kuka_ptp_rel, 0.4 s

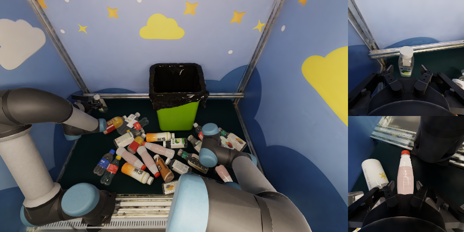R joints -198 -110 156 -124 -114 140, 182 -330 45, -29 -33 -90, -44 88 -18, 67. L joints -169 -60 124 -207 -107 12, 609 479 116, 80 -15 -58, -18 -98 0, 80. Camera -130 -64 880, 64 -1 -77, 0 -100 1

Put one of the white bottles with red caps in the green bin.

R: PTP_REL {A1 -0.93, A2 0.47, A3 1.02, A4 -2.27, A5 0.01, A6 -1.24}
R: GRIP(27.0)
L: GRIP(79.7)
